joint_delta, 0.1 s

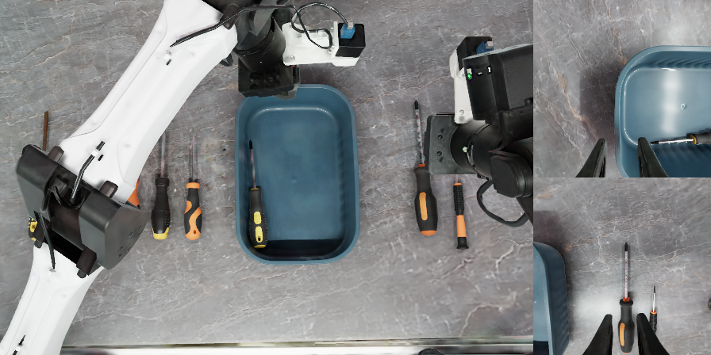R joints 16 84 61 -47 2 14, 313 -227 115, 32 5 -95, 1 -100 -5, 23. L joints -34 149 150 -84 19 54, 398 -29 94, -9 -33 -94, -100 0 10, 30. Camera 159 -1 777, 16 0 -99, -1 -100 0

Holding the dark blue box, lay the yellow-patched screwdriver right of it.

R529494491506495526501 L502490441547499503501
